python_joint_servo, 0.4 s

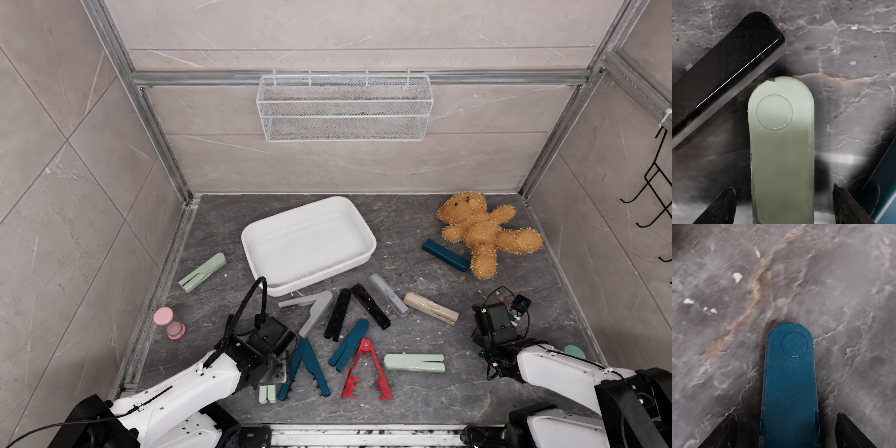R joints 15 71 14 -4 33 43, 241 -338 25, 53 -42 -74, -61 -79 1, 60. L joints -35 60 21 -39 -11 -40, 154 230 23, 26 4 -96, 11 -99 -1, 58. Camera -111 65 879, 64 0 -77, 0 -100 -1
right.servo_j([0.260, 1.239, 0.245, -0.070, 0.569, 0.755])
right.gripper.move(0.060)
left.servo_j([-0.618, 1.053, 0.367, -0.686, -0.196, -0.700])
left.gripper.move(0.058)

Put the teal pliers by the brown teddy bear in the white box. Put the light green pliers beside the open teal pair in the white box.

right.servo_j([0.256, 1.241, 0.243, -0.060, 0.563, 0.751])
right.gripper.move(0.055)
left.gripper.move(0.054)
